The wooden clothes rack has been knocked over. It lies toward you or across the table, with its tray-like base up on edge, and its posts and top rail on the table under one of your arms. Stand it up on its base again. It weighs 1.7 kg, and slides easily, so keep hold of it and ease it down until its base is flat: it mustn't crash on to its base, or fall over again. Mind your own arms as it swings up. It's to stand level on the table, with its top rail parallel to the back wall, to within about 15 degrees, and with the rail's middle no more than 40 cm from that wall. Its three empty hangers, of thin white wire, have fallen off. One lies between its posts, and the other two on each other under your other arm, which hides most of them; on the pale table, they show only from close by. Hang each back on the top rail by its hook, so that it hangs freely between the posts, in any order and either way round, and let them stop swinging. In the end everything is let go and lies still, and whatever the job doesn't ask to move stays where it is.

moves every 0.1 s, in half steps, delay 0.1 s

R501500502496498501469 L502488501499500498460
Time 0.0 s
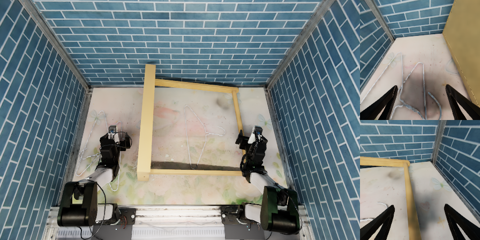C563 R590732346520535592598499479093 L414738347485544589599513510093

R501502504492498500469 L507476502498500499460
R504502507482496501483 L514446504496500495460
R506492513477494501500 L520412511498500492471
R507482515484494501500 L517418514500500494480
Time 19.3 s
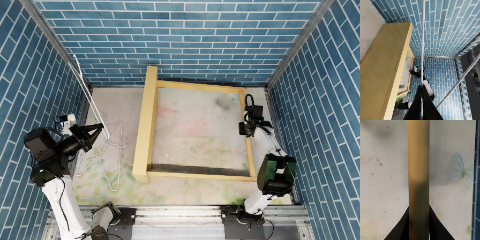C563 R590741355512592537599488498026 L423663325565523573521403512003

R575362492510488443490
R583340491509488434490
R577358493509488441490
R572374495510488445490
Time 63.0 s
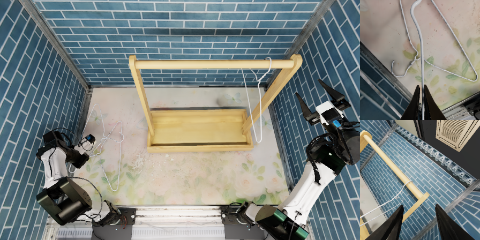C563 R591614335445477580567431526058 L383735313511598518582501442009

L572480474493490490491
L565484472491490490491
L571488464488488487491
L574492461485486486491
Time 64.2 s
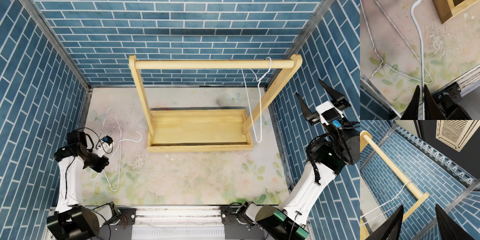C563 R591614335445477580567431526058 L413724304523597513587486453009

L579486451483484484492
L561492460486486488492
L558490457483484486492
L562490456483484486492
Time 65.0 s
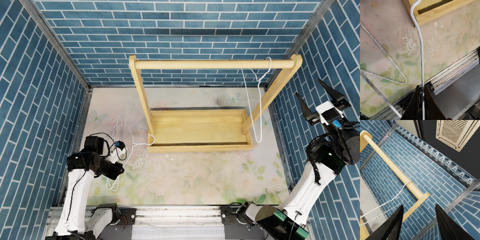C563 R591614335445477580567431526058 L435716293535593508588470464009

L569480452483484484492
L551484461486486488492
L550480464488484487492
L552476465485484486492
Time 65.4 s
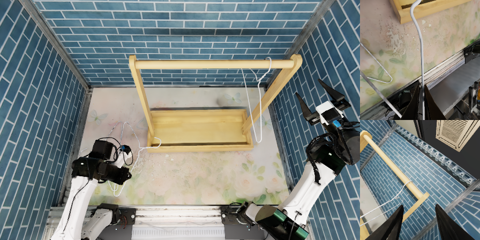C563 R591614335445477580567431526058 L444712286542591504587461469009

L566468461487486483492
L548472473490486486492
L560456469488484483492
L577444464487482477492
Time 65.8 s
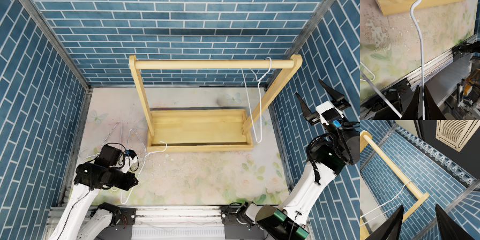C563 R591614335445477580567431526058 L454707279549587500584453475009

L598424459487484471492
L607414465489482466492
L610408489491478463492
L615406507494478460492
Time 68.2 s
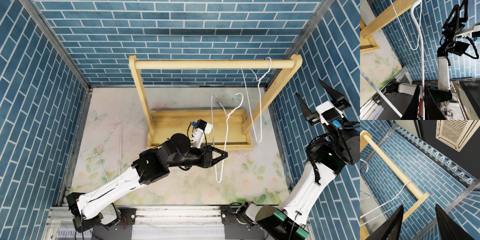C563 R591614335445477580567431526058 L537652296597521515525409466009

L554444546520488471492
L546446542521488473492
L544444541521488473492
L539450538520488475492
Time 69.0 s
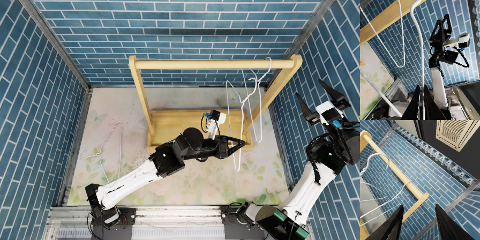C563 R591614335445477580567431526058 L548646303598508518514409460009

L525468528513490481492
L525468528514490483492
L520470525514490483492
L515474523512490486492
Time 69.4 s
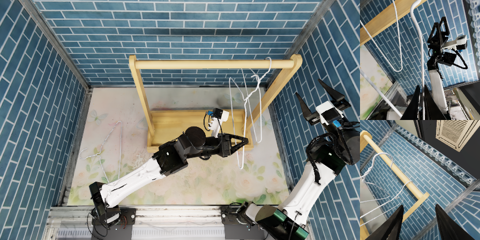C563 R591614335445477580567431526058 L550644304598504518512410458009

L512478519510490486492
L512480519511490488492
L512480519511490488492
L510482520509490489492
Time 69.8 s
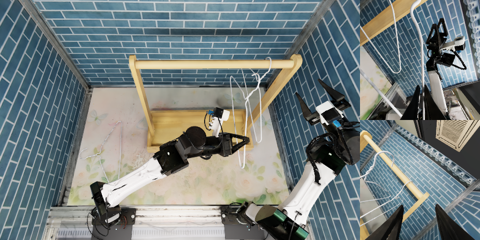C563 R591614335445477580567431526058 L551643304598503519511410458009

L509484516510492491492
L504484511508494491492
L501484504506498494492
L500486500505500496492
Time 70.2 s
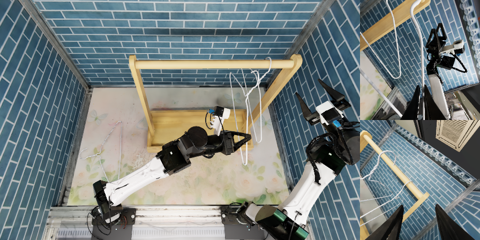C563 R591614335445477580567431526058 L552642307597499523509411455009

L499494498
hold
L502508499
L502510499
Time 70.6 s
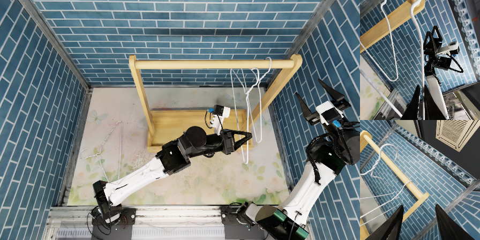C563 R591614335445477580567431526058 L552641307597497523508412454009

L502510499
L502508499
L502508499
L502508499
L499506498
L499506498
L498504501
hold
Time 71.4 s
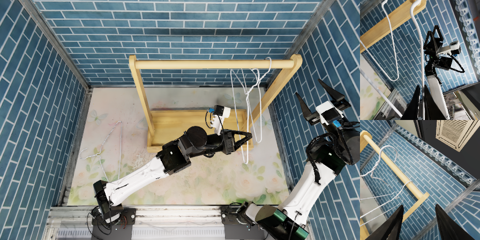C563 R591614335445477580567431526058 L552641307597497523509412454009

hold
hold
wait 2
L497498509
L496494520499498502492
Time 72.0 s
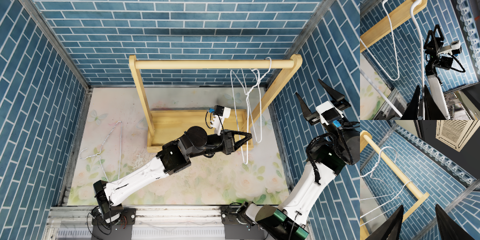C563 R591614335445477580567431526058 L552642307597498522509412454009

L495492539
L494488562499496504492
L492496571
L495508566
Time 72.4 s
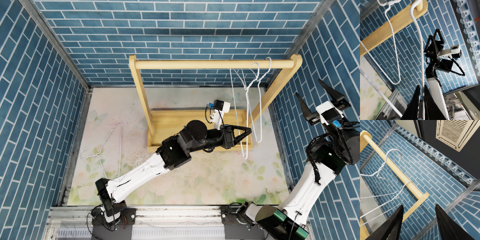C563 R591614335445477580567431526058 L551639315597499524510412454009

L497524553
L502532547
L502536539
L501534531
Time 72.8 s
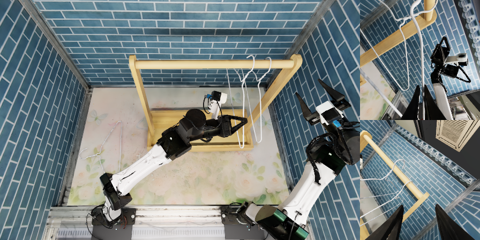C563 R591614335445477580567431526058 L551645323597502524513411456009

L501526523
L501524516
L500516513505502494492
L498514513505500494492
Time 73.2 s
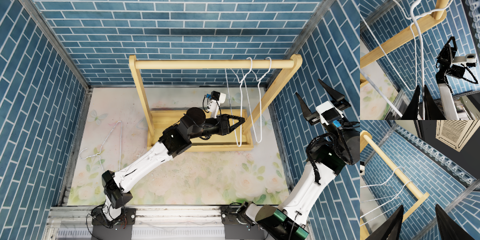C563 R591614335445477580567431526058 L551649324597503523513411457009

L497510509505500494492
L497506505505500494492
L497506503
L496510501
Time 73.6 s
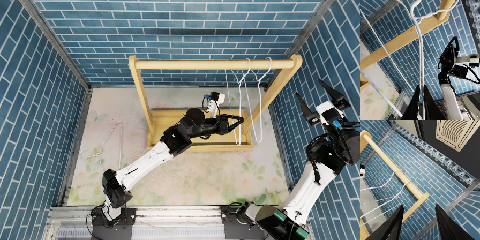C563 R591614335445477580567431526058 L551652326597500524511411455009

L496510499
L495508497
L494506495
L494506494499502502540
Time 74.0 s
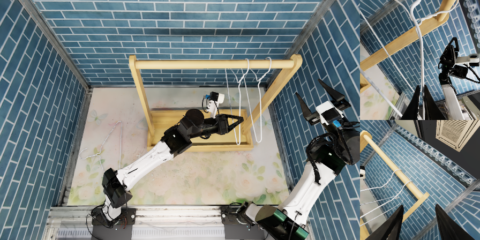C563 R591614335445477580567431526058 L551652327597499524511412454009

L494504494499502502540
L494500494499500502534
L493488496500500500507
L493482496
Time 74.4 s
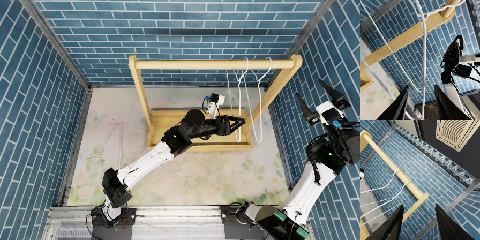C563 R591614335445477580567431526058 L552656326597502523513411456052

L493480496
L495482497
L496488499
L498494501
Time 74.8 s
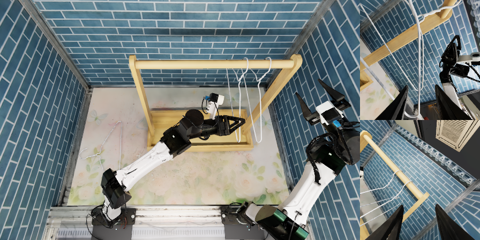C563 R591614335445477580567431526058 L551654326597501523512411455052

L501496502
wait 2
L501496502
L501496502
L501496502
hold
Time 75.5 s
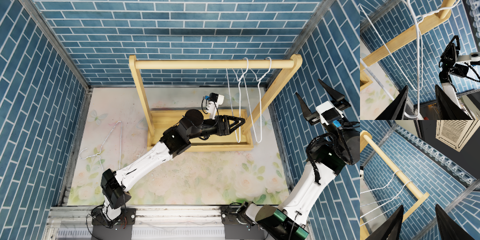C563 R591614335445477580567431526058 L551653326597501523511411455052

hold
L502504501
L501504502
L501504502
L501504502
L491504499
L482504497
L456510493
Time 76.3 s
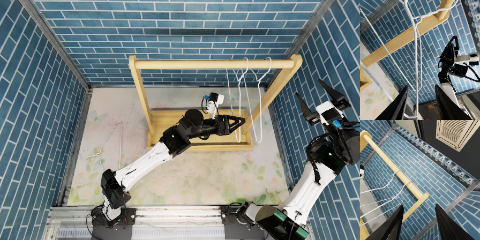C563 R591614335445477580567431526058 L550654326597502523512411456052

L431510488499498504500
L414510486498496507500
L409506484500496508500
L416516484498498513500
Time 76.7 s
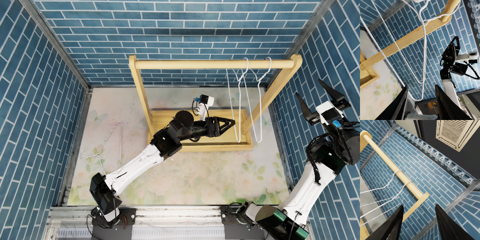C563 R591614335445477580567431526058 L538654325596504526516411457052

L421538487494496521500
L426558489489496526500
L424574490487494531500
L447564491487498525500
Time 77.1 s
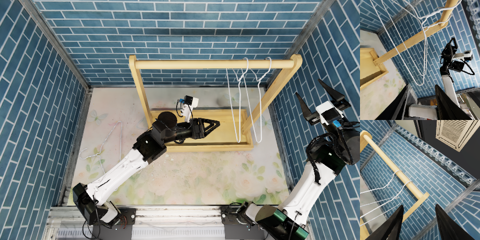C563 R591614335445477580567431526058 L525656323595513530525412459052

L445564492487496527481
L438568490487496527481
L423578488485494532489
L440562489489496524500
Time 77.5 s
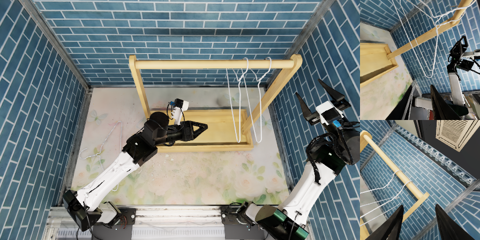C563 R591614335445477580567431526058 L514663323591526533537414465034

L440560489489496524492
L437568486487498527492
L423580488484494530495
L442566488487496525500
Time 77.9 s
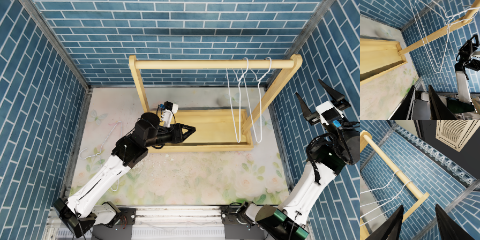C563 R591614335445477580567431526058 L505667323587535535546417468026

L441566485487498525500
L437570484485498526500
L421578487482494529500
L441566485484496524500
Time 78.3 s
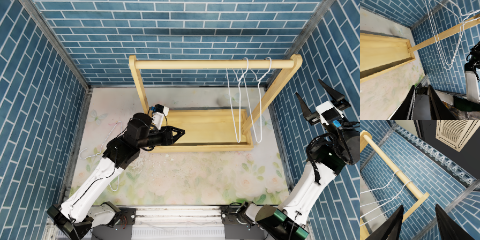C563 R591614335445477580567431526058 L495673322581545537556421474026

L442566482484498524500
L438570483485498526500
L421580487482494529500
L439566485484496524500
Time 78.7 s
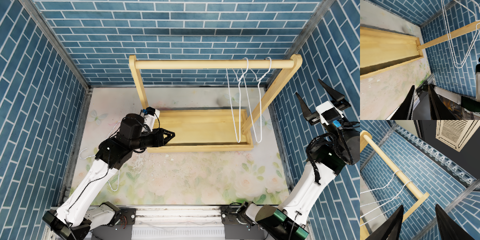C563 R591614335445477580567431526058 L485679322575555538565426479026

L441568485484498524500
L438570488483496526500
L420580493482494531500
L440568489482496524500
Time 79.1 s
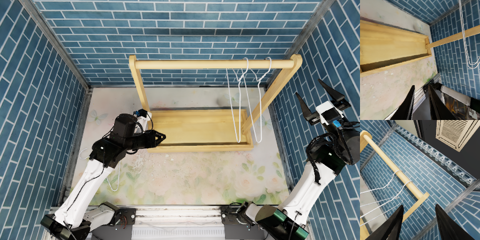C563 R591614335445477580567431526058 L476685322567564538572432485026

L439570491483496526500
L436574495481496527500
L421582501478494532500
L441574499480496525500
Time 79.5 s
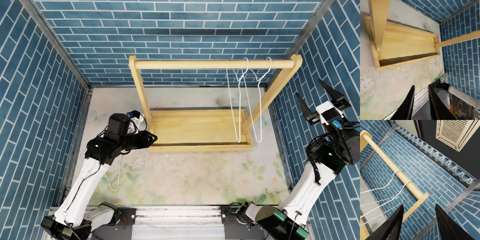C563 R591614335445477580567431526058 L466690323559571538579440490026

L444580502477498526500
L442582507477498528500
L427590516474496531500
L444572509478498525500
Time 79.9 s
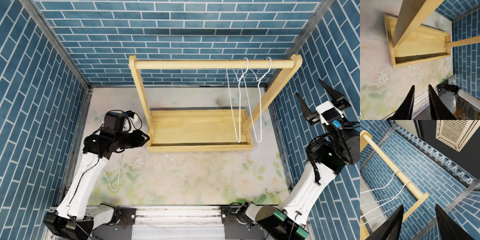C563 R591614335445477580567431526058 L456700326548581533587450497026

L447564510480500525500
L444560515480500525500
L433566527479498527500
L446560516480498523500
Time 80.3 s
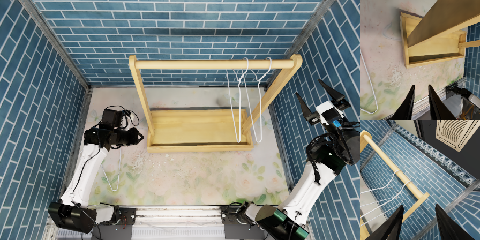C563 R591614335445477580567431526058 L448707331539587529591459501026

L448562514480500523500
L444560515478500523500
L432566525477498526500
L446558514479498521500
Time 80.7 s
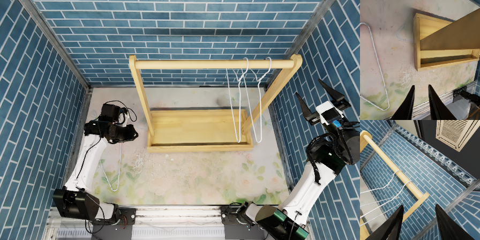C563 R591614335445477580567431526058 L441712336531592525594467504026

L447562510477500522500
L445560513478500523500
L434568524475500527500
L445560513477498522500
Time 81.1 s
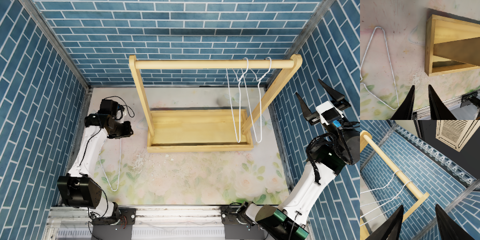C563 R591614335445477580567431526058 L432720343521596520597478506026

L444562509475500522500
L442560507475500522500
L438564515475498522500
L447562506477498520500
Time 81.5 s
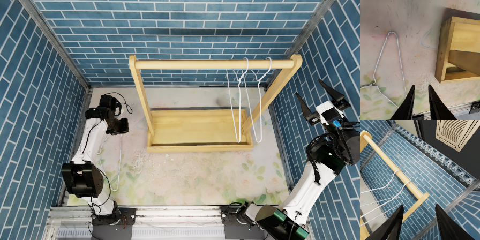C563 R591614335445477580567431526058 L424726348512598515599487508026

L455556497476498518500
L461548495477500515500
L463544497479500515500
L464546492479498513500
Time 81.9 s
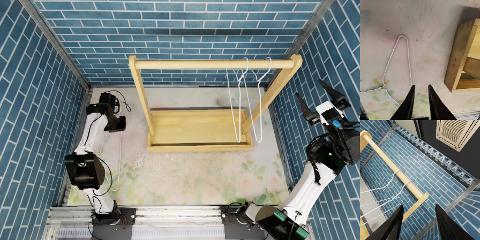C563 R591614335445477580567431526058 L420730351506599512599493508026

L469544487478498511500
L474540485480498510500
L476536484481498508500
L478536484481498508500
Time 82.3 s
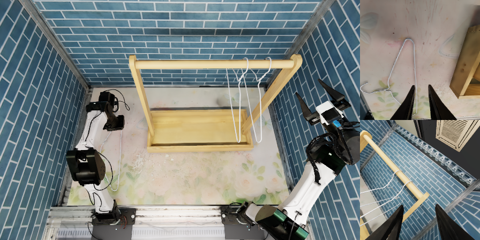C563 R591614335445477580567431526058 L417732353502599510600497508026

L479536486481498508500
L480538483481498508500
L485534479481500506500
L489530478483500505500
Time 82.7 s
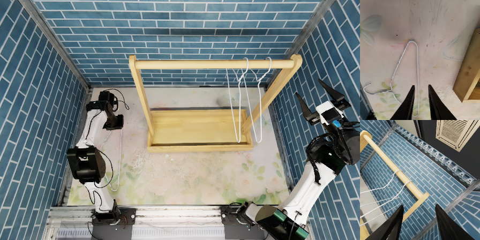C563 R591614335445477580567431526058 L415734354500600509600499508026

L491528478482498503500
L491528478482498503500
L491528478482498503500
L492528475482498503500
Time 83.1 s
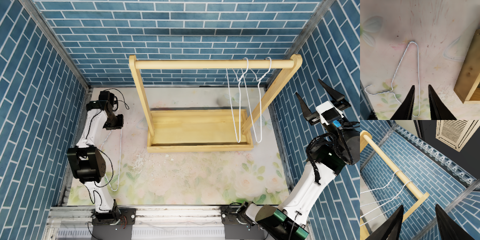C563 R591614335445477580567431526058 L414735354499600507600500508026

L493524477484498503500
L497514482490498501500
L498506488
L500504494
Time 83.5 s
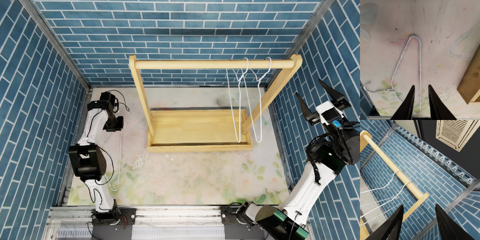C563 R591614335445477580567431526058 L414737352498600502600501509026

L501504496
L501504496
L501504496
hold
hold
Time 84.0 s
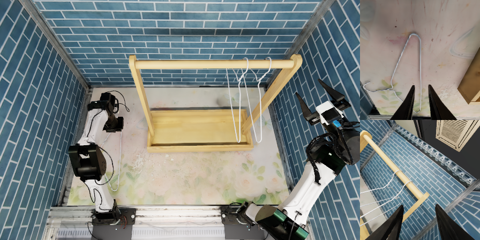C563 R591614335445477580567431526058 L414738351498600501600501508026

hold
L501496502
L499496504
L501496504
L501496504
L499508504
L499520504
L499550504
L499574504
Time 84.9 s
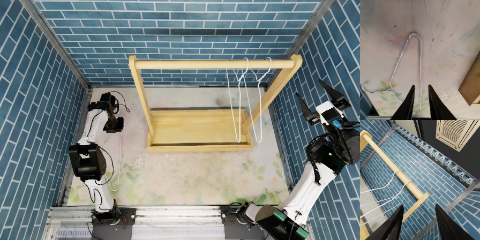C563 R591614335445477580567431526058 L413740351498600501600501509026

L500560508
L498564513
L499570517502500499500
L499572511
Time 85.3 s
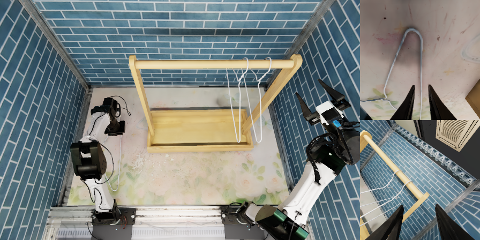C563 R591614335445477580567431526058 L413749351498600502600501509026

L500568508
L500548506
L500532508
L500524506
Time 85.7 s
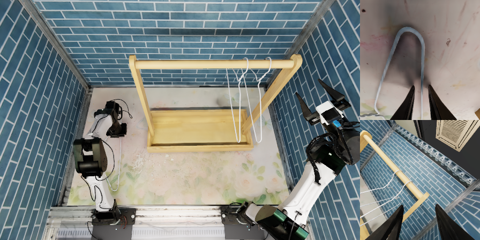C563 R591614335445477580567431526058 L413756351499600500600501509026

L499522504
L499524504500500500474
L499524504500500500474
L503522503499500498490
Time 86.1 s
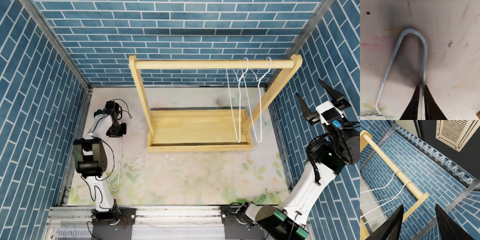C563 R591614335445477580567431526058 L413756352498600501600502509003

L504522501
L504522501
L502522501
L502514501
L504504501
L502474501
L502444501
L504410505
L503384503
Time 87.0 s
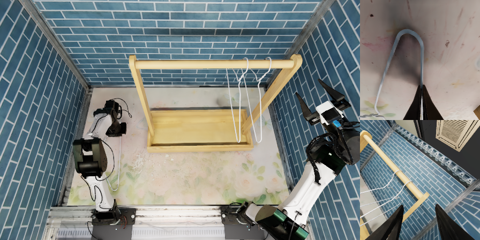C563 R591614335445477580567431526058 L413750353498600501600502509004

L503392497
L505406488
L505436484
L505458484
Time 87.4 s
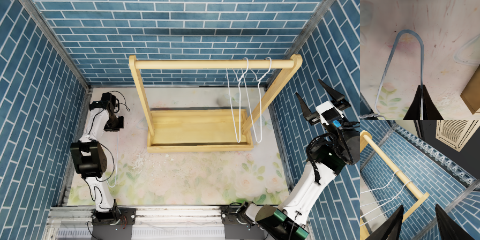C563 R591614335445477580567431526058 L413740354498600501600502509004

L505470488
L505470494
L504470499
L504470499
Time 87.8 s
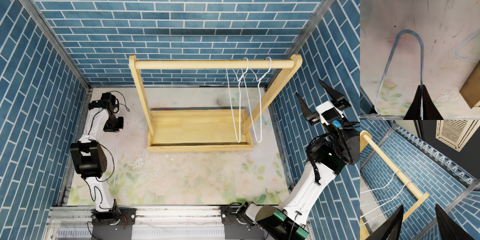C563 R591614335445477580567431526058 L413740352498600498600502509004

L502472501
L503478503
L501488504
hold
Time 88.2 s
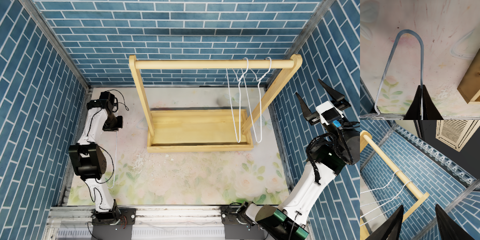C563 R591614335445477580567431526058 L413736352498600501600502510004

L502506499
L500506500
L500506500
L500506500
L500506500
L500506500
L500506500
L500506500
L500504500
L505500496501504502497
L508494491505508503497
L517478480511516503497
L526460469518524503497
